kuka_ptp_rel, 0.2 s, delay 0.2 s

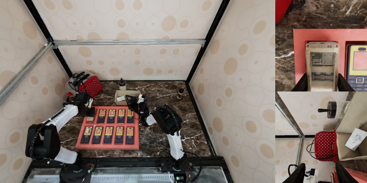R joints 36 119 50 70 -5 90, 425 14 140, 77 64 0, 0 0 -100, 56. L joints -3 87 57 -41 -1 -3, 326 285 86, 33 -1 -94, -1 -100 0, 48. Camera -129 -55 885, 64 -1 -77, -1 -100 0

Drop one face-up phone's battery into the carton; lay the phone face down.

R: GRIP(55.8)
L: PTP_REL {A1 0.09, A2 1.62, A3 -0.33, A4 0.33, A5 0.26, A6 0.10}
L: GRIP(37.3)
